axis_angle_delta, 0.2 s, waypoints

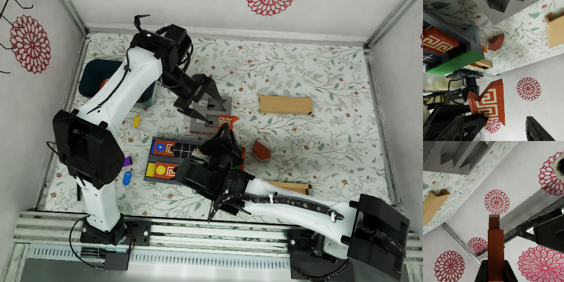R 275 -1 193, 96 -13 -27, 28 69 67, 14. L 328 41 203, -27 -72 -64, 85 -49 20, 63. Camera 25 37 800, 34 0 -94, 5 -100 2

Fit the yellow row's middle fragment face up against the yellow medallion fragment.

right position: 0.9 0.1 0.7; rotation: -0.59 -0.70 -0.40 4.8; gripper: 0.0
left gripper: 6.3
